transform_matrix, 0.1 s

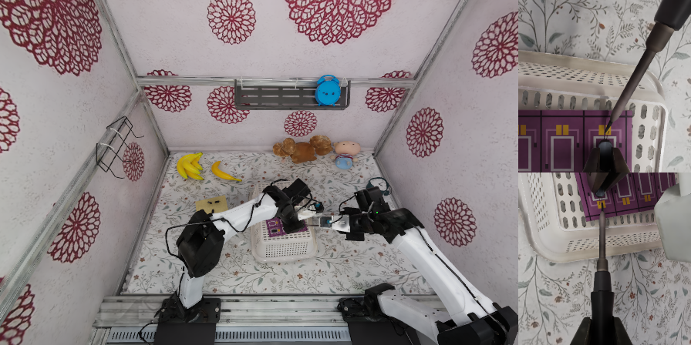R 229 -197 173, 37 33 -87, 92 -4 38, 15. L 253 -68 127, 8 -41 -91, -98 -19 0, 9. Camera -126 81 886, 64 -1 -77, -1 -100 1
right matrix: -0.087 0.924 0.373 0.229 0.944 -0.044 0.327 -0.197 0.318 0.381 -0.868 0.173; gripper: 0.015
left matrix: 0.166 -0.983 0.081 0.253 -0.892 -0.185 -0.411 -0.068 0.419 -0.004 -0.908 0.127; gripper: 0.009

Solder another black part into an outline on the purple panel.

right gripper: 0.000
left matrix: 0.167 -0.983 0.081 0.253 -0.893 -0.185 -0.411 -0.068 0.419 -0.004 -0.908 0.127; gripper: 0.006
